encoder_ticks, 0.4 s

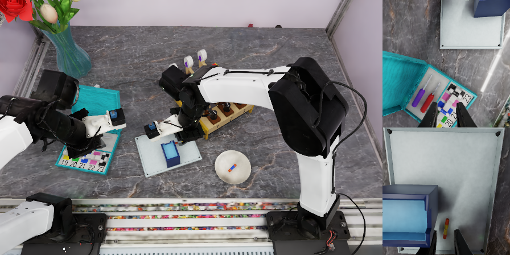R joints 48 116 81 -48 -13 -63, 243 19 32, -9 24 -97, 94 35 0, 21. L joints -12 57 41 -54 11 58, 198 226 110, 27 -27 -93, -93 -32 -17, 22. Camera -120 2 709, 51 -2 -86, -1 -100 1
2592,3368,2967,1507,1903,1335,21,1910,2699,2512,1435,2178,2709,22

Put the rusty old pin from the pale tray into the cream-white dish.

2587,3373,2943,1541,1906,1334,20,1910,2699,2512,1435,2178,2709,22
